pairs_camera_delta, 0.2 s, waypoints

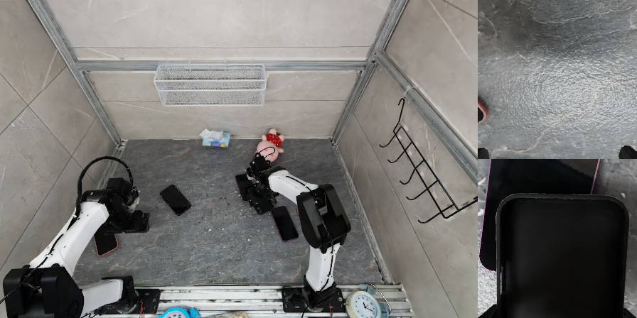R 85 166 964, -11 44 89, 90 -33 27, 74. L -376 251 812, -1 58 82, 100 -4 5, 91. Camera 888, 0 -64 -77

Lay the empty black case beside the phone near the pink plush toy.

R: position x=+23 y=-36 z=+14 rotation rx=+2.3 ry=+1.3 rz=+3.1 grip=-14 | L: position x=+0 y=+0 z=+0 rotation rx=+0.1 ry=+0.0 rz=+0.0 grip=+1
